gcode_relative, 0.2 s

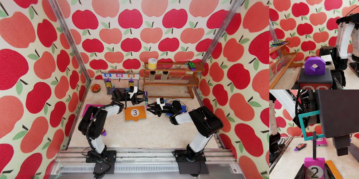R 276 -24 197, 8 99 7, 100 -8 -4, 29. L 306 3 299, -5 -99 16, -99 3 -16, 44. Camera -131 77 889, 64 0 -77, -1 -100 0

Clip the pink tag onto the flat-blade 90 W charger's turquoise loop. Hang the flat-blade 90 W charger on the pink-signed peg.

T1 G91 G1 X0.7 Y-1.9 Z-2.4 A-0.1 B0.4 C0.1 S44.0
T2 G91 G1 X2.5 Y2.6 Z1.1 A-0.3 B-0.3 C0.5 S0.0
